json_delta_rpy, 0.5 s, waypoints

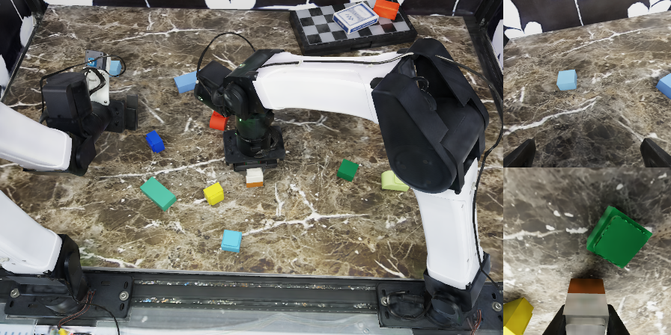R 235 7 40, 1 0 -100, 14 -99 1, 31. L 382 303 70, 89 2 -45, -5 -99 -16, 93. Camera -152 -1 689, 52 2 -86, 3 -100 0

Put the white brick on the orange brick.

{"right": {"position": {"x": 0.8, "y": -0.7, "z": -1.4}, "rotation": {"roll": 0.2, "pitch": 0.0, "yaw": -0.7}, "grip": 0.53}, "left": {"position": {"x": 0.0, "y": 0.0, "z": 0.1}}}
